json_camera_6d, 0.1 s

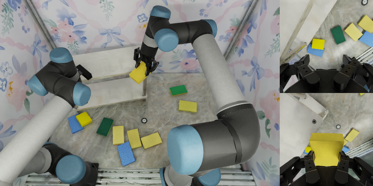R 11 -115 851, -24 67 70, 73 60 -33, 53. L -310 24 887, -1 59 80, 73 56 -40, 85. Camera 1034, -2 -57 -82
{"right": {"position": [0.011, -0.115, 0.851], "rotation": [0.641, -0.427, 0.638, 0.728, 0.602, -0.327], "gripper": 0.053}, "left": {"position": [-0.310, 0.024, 0.887], "rotation": [0.685, -0.581, 0.439, 0.728, 0.556, -0.400], "gripper": 0.085}}

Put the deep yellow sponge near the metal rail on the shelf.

{"right": {"position": [-0.008, -0.172, 0.882], "rotation": [0.752, -0.284, 0.595, 0.583, 0.708, -0.398], "gripper": 0.042}, "left": {"position": [-0.310, 0.024, 0.887], "rotation": [0.685, -0.581, 0.439, 0.728, 0.556, -0.400], "gripper": 0.085}}
